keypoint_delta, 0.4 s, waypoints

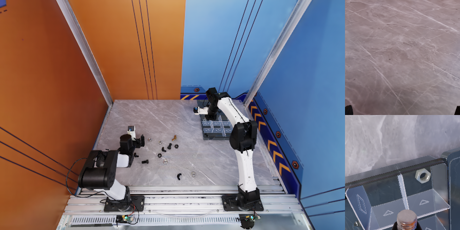R 246 764 617, -4 98 22, 20 -21 96, 15. L -250 805 500, -2 44 90, 100 5 0, 95. Camera 875, 0 76 65, 100 0 0

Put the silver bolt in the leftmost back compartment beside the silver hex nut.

R507530534504496525491500497 L500500500
